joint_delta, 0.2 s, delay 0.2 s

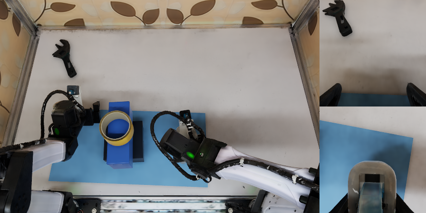R joints 60 85 49 -35 23 47, 206 -74 74, 48 7 -87, 16 -99 0, 56. L joints -4 88 21 31 -3 -1, 357 287 42, 81 0 -59, 0 -100 0, 93. Camera -2 -1 857, 40 1 -92, 0 -100 -1

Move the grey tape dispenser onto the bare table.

R405547541529478425459
